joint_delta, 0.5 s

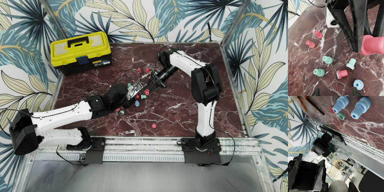R joints 25 116 92 -83 -60 26, 248 -25 157, -51 72 -48, -39 -69 -61, 24. L joints -56 64 38 -12 -19 14, 232 55 161, 67 -44 -60, -72 -59 -37, 37. Camera -159 -24 879, 46 2 -89, 1 -100 -2

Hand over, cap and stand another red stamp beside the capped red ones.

R527497455678417748476 L419397428579405575501
